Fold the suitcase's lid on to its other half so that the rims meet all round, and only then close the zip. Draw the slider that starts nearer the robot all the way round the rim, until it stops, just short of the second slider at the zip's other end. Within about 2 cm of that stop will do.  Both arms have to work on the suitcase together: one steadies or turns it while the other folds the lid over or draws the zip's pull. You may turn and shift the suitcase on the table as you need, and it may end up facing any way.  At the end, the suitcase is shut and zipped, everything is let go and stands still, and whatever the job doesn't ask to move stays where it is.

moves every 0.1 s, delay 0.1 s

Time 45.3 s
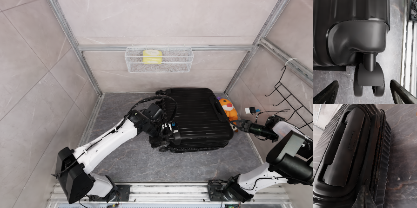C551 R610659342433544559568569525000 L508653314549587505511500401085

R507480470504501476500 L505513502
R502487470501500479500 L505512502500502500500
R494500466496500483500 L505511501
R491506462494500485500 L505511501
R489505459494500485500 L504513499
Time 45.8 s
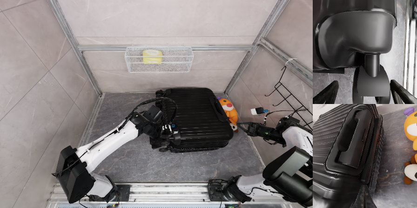C551 R613651334446554565583547530000 L509656315549587506511501401085

R489503459495500484500 L504514499
R486503456495501482500 L503512498499502501460
R484504452494503481500 L503510498499502501460
R485505457494503483500 L503509498498502501460
R484509462493508484500 L503507503500500501460
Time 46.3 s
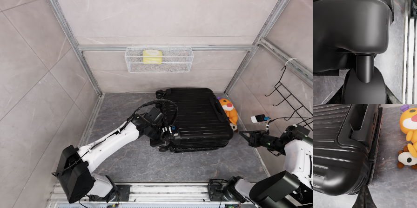C551 R608647318463564567593524528000 L509659313549587504509499400046

R484514467491512484500 L502507503500500501460
R475520474492514486500 L502507503500500501460
R469519482495514487500 L502507503500500501460
R473519489497515490500 L502507503
R479519494500512492500 L502507503
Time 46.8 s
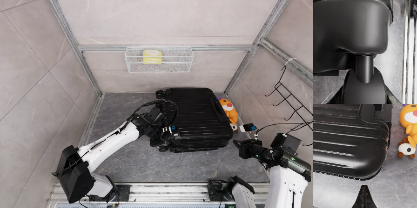C551 R595650308477571567596507525000 L509659313549587504509499400046

R484519500502509494500 L502507503
R492516510504506495500 L502507503
R499510519506505496500 L502507503
R507501529508506497500 L502507503
R507496534509504498500 L501507503500498502490
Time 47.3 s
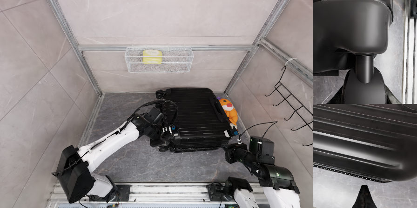C551 R584657307479572566595501530000 L509659313549587504509499400046

R504491538511500499500 L498509502498494503490
R501487541513498499500 L494511501497491504490
R500480548518495498500 L489514498495487507490
R499474554522492498500 L483516494494484509490
R497471558524490499500 L480517491493481510490
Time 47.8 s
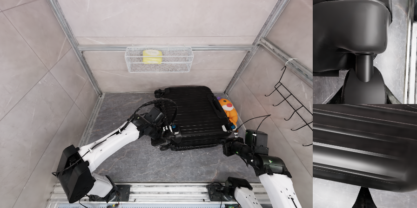C551 R585659317477573565595501532000 L511659316551586508516500401046

R494469560524489500500 L477517489492479511490
R490468564524488500500 L476517488491477511490
R487466566525488501500 L475517488491476511490
R490464555524491500500 L475517487491480511490
R486463555524490500500 L474517487491480511490
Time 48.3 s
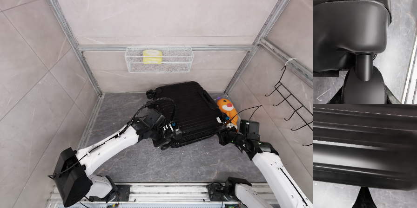C551 R582661333466569564590504543000 L511659317549585518535500406046

R483464555523489501500 L474517486491480511490
R478466560521487502500 L474518486492478511490
R473467563522486503500 L473517486491476511490
R468467561522486503500 L472517486491476511490
R466467558522485504500 L473517485491476511490
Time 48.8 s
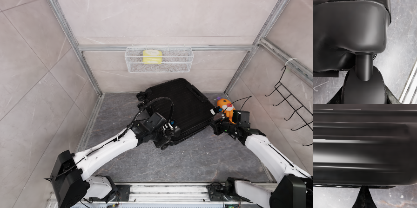C551 R577662346458565563585505552000 L510659318546585526551499414045

R463466556521485504500 L474517485491477510490
R461467553520485505500 L474517484491477510490
R468467540519489504500 L474517484491482510490
R465469537518488505500 L475517483491482510490
R462471537517488505500 L476516483491482509490
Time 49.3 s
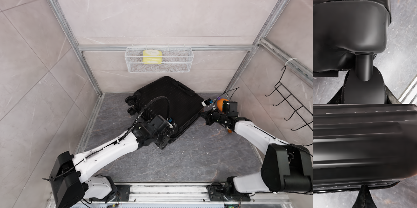C551 R567662362446559560577504564000 L509659319538585536569499428045

R467473532515489505500 L476516483491485509490
R461474533515488505500 L476516483491483509490
R458477532513487505500 L477516483491482509490
R464478527512490504500 L478516483491485509490
R458479527511488504500 L478515483491483509490
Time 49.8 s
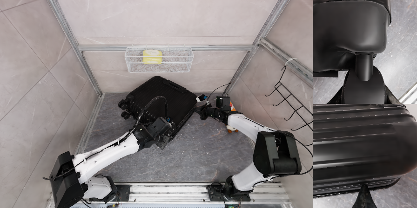C551 R559662371439555557570505571000 L508659319533585541579499439045

R455481525510488504500 L479515484491483508490
R460482522509489504500 L480515483491486508490
R455484521508488503500 L480514484491484508490
R451485519507487503500 L481514484491483508490
R456486516507489503500 L482514484491486509490
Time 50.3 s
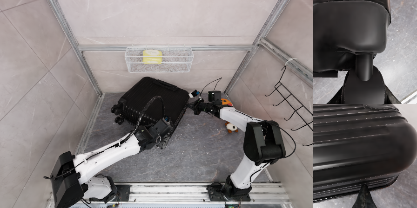C551 R549661380432553551562504578000 L507659320526585546589498454045

R450487515506488503500 L482513484491484508490
R447488513505487503500 L483513483491484508490
R452488511505488503500 L484513484491486507490
R449488509505487503500 L484512484491486507490
R447489505504487503500 L485512483491487507490
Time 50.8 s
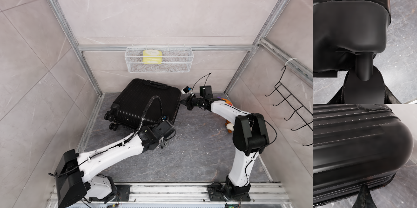C551 R537661387427552545554504584000 L506659320519585549595497469045

R444489506504486503500 L487512484491487507490
R441490505504486504500 L487511483491486507490
R444490501504487504500 L489511483491489506490
R447490499504487504500 L490511482492491506490
R459490496504490504500 L492510483492495506490
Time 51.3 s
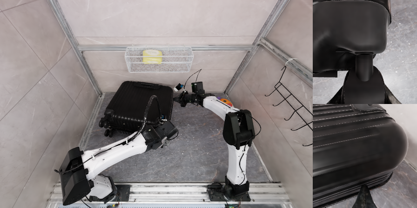C551 R526661392424552538546503588000 L505659321511585551599497484045

R469491494504492503500 L493510484493498506490
R481494494503495502500 L493509485493500506490
R488495496503496502500 L493508487494500505490
R491496497502497501500 L493508488495500505490
R494497498502498501500 L492507489495499505490
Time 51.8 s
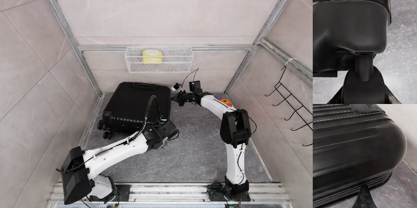C551 R524661393423552537545502589000 L504659321510585552599497486045

R496498498 L492507489495499506490
R499499499501500501500 L492507490496499505490
R501499500500501501500 L492507490496499505490
R504501500500502500500 L492506491496499505490
R505501501 L492506492496499505490
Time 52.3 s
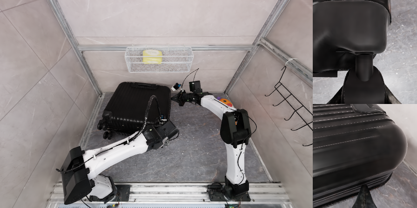C551 R524660392423551537544502590000 L504659321509585552599497486045

R503501500 L492506492496499505490
R503501500 L492506492496499505490
R502501500 L492506491496499505490
L492506492496499505490
L492506492496499505490
L492506492496499505490
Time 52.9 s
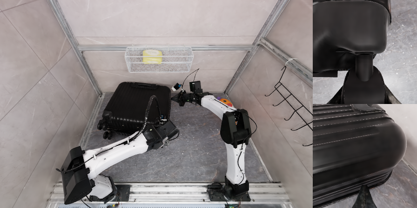C551 R525661392423552536544503590000 L504659321509585552599498486045

R501497501 L492506492497499504490
R501496502 L492506492497499504490
R500495502 L493506492496499503490
R500495501 L493506492496499503490
R501495501 L493506492496499503490
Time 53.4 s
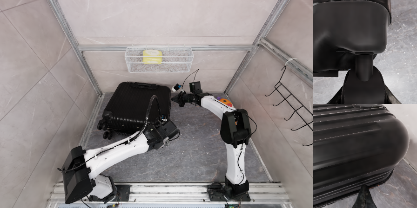C551 R525662392423552537544502590000 L504659321508585552599499486045

R501496501 L493506492496499503490
R501496500 L493506492496499503490
R501496500 L493506492496499503490
R500496500 L493506492496499503490
R500496500 L493506492496499503490
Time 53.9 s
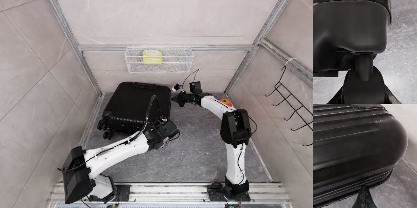C551 R525662392423552537545502589000 L504659321508585552599499486045

R500497500 L493506492496499503490
L493506492496499503490
L493506492496499503490
L493506492496499503490
L493506492496499503490
R499498496502500501524 L493506492496499503536
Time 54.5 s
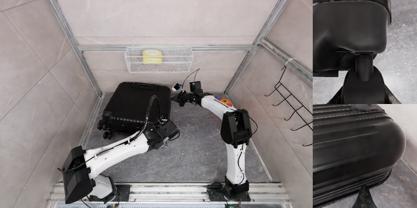C551 R525661392423551538545502589000 L504659321508585552599499486045

R498496493504500502524 L493506492496499503536
R497497479506500504517 L492506492496499503531
R495497469508499505500 L498499500500500500500
R495499462508498506500 L499492501502500499500
R493497463509498506500 L500488499503500499500
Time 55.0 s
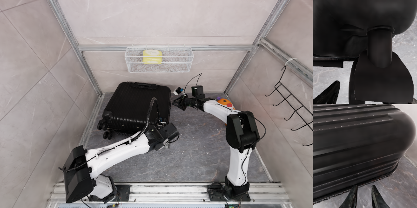C551 R527663382422549540546501589023 L500662316500590544599505489080

R490497464508497506500 L500483498504500499500
R489500463507497506500 L502475497505500497500
R490501462506497506500 L504466498506500496500
R491503460505497506500 L505459498507500494500
R492501472505498505500 L505463502508500494500
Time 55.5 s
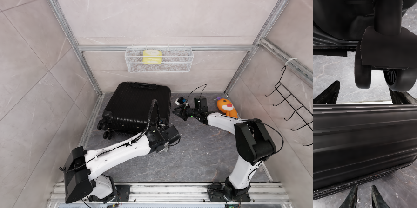C551 R527665367419543540545499590023 L499660311496591541599509489080

R492501473505498505500 L504464504508501494500
R492503470504498505500 L505465505509502494500
R493507465502498505500 L508464506509503493500
R493506465502500505500 L505465511511505491460
R494504468502502506500 L500466517513507490460
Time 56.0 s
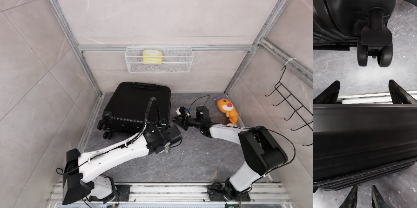C551 R526669351417539539543501590023 L499653309498591542599508488062

R494502472500508510500 L486468523516510490460
R494499476498512513500 L475472528518513490479
R494496487499511511500 L479478526516511492488
R495492495499512511500 L486479524515511492500
R496490498500513511500 L492480524515512492500
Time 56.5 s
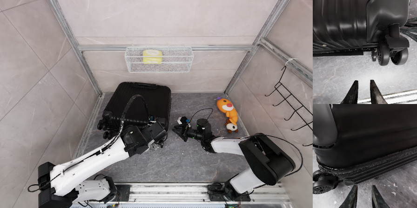C551 R524671340417533545550508586023 L489648312506587549598504481021

R497494494498513511500 L487483524515512493500
R497497491497513511500 L483480524516512492500
R498497493497514512500 L484477524517513491500
R498496494498515512500 L484477524517513491500
R498497494497515512500 L484478524518513492500
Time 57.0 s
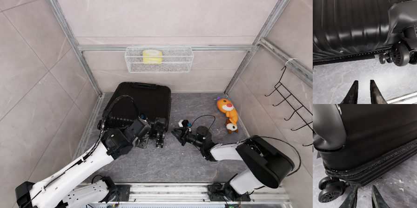C551 R523671334421526555560519577023 L477647316515583554596501472021

R498499495497515512500 L484477524518513492500
R499502496496516511500 L486477524519512493500
R500506497496516510500 L488475525520511493500
R501506497497516509500 L489475525520511493500
R502506498497516508500 L488474525521510494500
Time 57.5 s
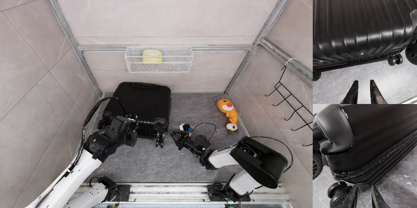C551 R521670330426520565568529568023 L467647319522579558595498468021

R502507498498518507500 L488475526522510494480
R502507499498519507500 L490477525523511495480
R503510499499521506500 L490478526523511496493
R505510500499522505500 L490477526524510497500
R504510500500523504500 L489478526525510498500
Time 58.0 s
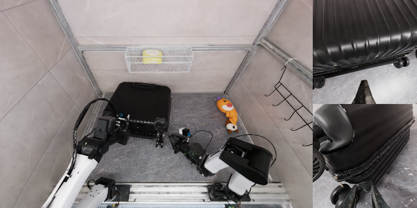C551 R519673327439517577577537553023 L458649324529573562593493464000

R502509500500525504500 L487481526526509498500
R500508500501526503500 L486483526526509499500
R500509499501527503500 L485484526526509500500
R499510498502527502500 L485484525525508501500
R498513496502526500500 L485486524524507502500
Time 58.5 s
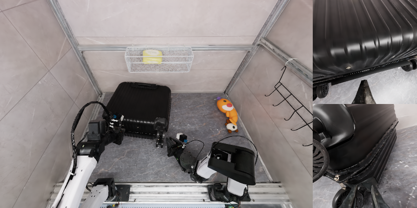C551 R515674324456513589584540536023 L452654327534566567592492462000

R497514495502526498500 L485490523522506503500
R497515493501525496500 L483492522521506504500
R496516493501524495500 L485490520519505504500
R495518493501523494500 L487488518518504505500
R495521493502522493500 L489487517517503505500
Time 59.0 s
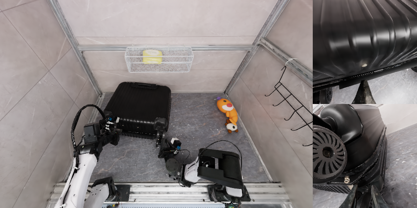C551 R508673322481508598589544513023 L446661330537562570591490460000

R494521492502521493500 L488488516516502505500
R492521490502521492500 L489488514514501505500
R489522489502518492500 L491485513513501505500
R489525490501514490500 L493482512514502506500
R494524492500510490500 L493481513514502506500
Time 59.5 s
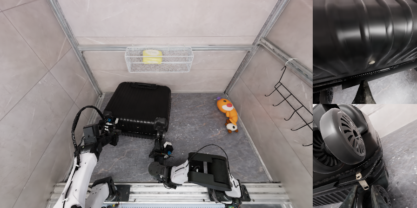C551 R500674319503504600588548495023 L444663330536562570592490461000

R498520495500507491500 L493482513514502506500
R499517496500505492500 L493482513514502506500
R497516496500503493500 L494481513514502505500
R495514496500502494500 L495482512513502505500
R494513496500502495500 L497484510511501504500
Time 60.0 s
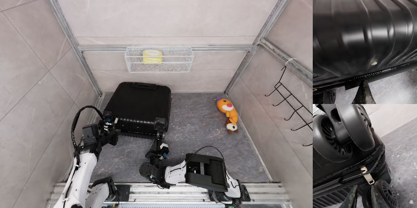C551 R498674319508504600587548491023 L443662331536559572592493460000

R493512496500502495500 L498487508508501503500
R495513496500502495500 L498490506506500502500
R498515495499502493500 L499495503503500501500
R501517495499502492500 L499497502
R502516495500502492500
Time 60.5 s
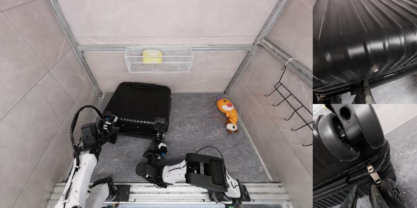C551 R496674320508505600586551490023 L443659333535555576591499459000

R502514495500501493500
R502512495500501493500
R501511496500501494500
R501508498501501495500
R502505500500501497500
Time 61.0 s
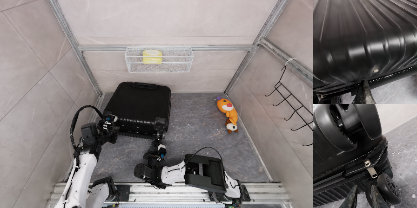C551 R496676318509504599588547490023 L443659333535555576591499459000

R503504501
R503504502
R502503501
R501503501
R501502501
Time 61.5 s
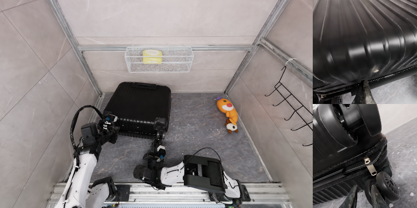C551 R496677317509504599588546490023 L443659333535555576591499459000

R501502501
R501501501
hold
hold
hold
